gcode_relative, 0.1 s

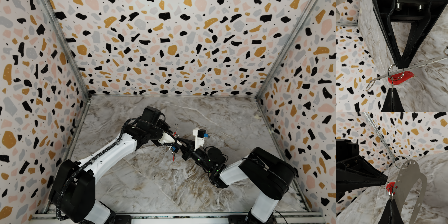R 315 3 156, 67 74 4, 64 -55 -53, 2. L 339 42 182, 43 -61 -66, -48 46 -74, 2. Camera -115 75 875, 64 -2 -77, -1 -100 2

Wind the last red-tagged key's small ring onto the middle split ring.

T1 G91 G1 X-1.2 Y0.8 Z0.2 A0.6 B0.6 C0.4 S0.0
T2 G91 G1 X-0.7 Y1.0 Z-1.2 A1.0 B0.0 C0.2 S0.0
